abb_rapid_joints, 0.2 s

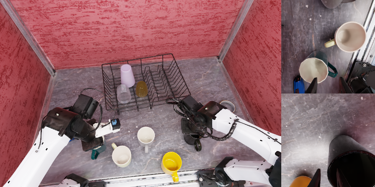R joints 32 73 51 -59 4 37, 200 -194 106, 17 1 -99, -9 -100 -3, 26. L joints -26 65 67 -83 10 49, 159 195 201, 7 -22 -97, -97 -25 -2, 36. Camera -82 43 854, 56 -4 -83, -9 -100 -2
T_ROB_R: MoveAbsJ [32.3,73.1,50.9,-59.3,3.6,37.3], vmax, fine, tool0;
T_ROB_R: g_MoveTo 26.2;
T_ROB_L: MoveAbsJ [-25.7,64.6,67.3,-82.6,9.5,48.9], vmax, fine, tool0;
T_ROB_L: g_MoveTo 35.8;

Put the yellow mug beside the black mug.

T_ROB_R: MoveAbsJ [37.1,70.5,59.4,-70.1,3.2,29.0], vmax, fine, tool0;
T_ROB_L: MoveAbsJ [-50.3,64.6,64.1,-79.8,6.4,36.3], vmax, fine, tool0;
T_ROB_L: g_MoveTo 35.6;
